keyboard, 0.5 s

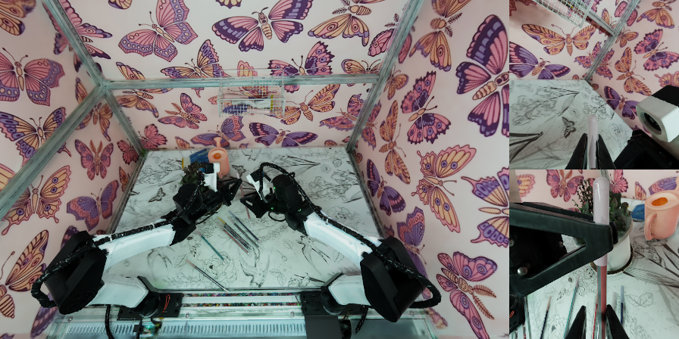R -48 653 409, -83 39 40, 54 35 77, 21. L -70 599 448, 74 3 67, 59 -51 -62, 8. Camera 864, -2 77 64, 100 2 0

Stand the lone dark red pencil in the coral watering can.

R> a3 r15 w9 L> x8
